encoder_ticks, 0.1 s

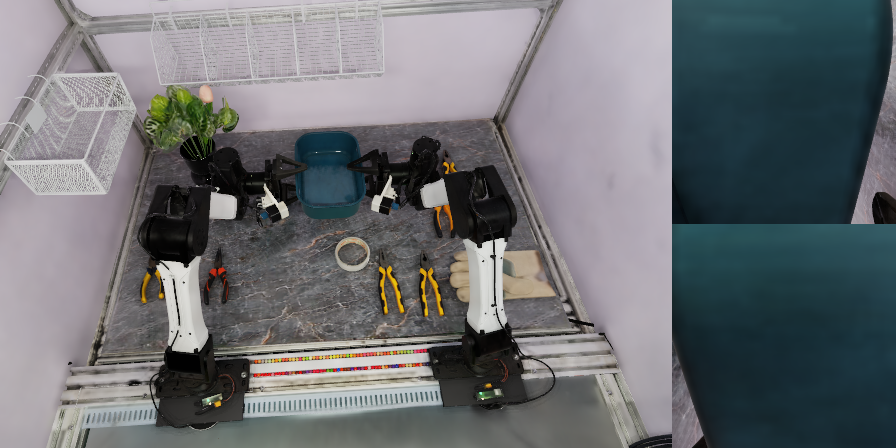R joints 10 128 70 61 -80 -85, 431 -57 149, 0 100 0, 3 0 100, 65. L joints -10 126 69 55 80 92, 429 66 149, 2 -100 0, -2 0 -100, 87. Camera -178 8 898, 53 -2 -85, -6 -100 -1
2165,3502,2845,2741,1134,1076,65,1936,3476,2828,2674,2953,3090,87

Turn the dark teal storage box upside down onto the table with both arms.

2165,3503,2845,2740,1134,1077,25,1930,3471,2839,2653,2953,3095,45
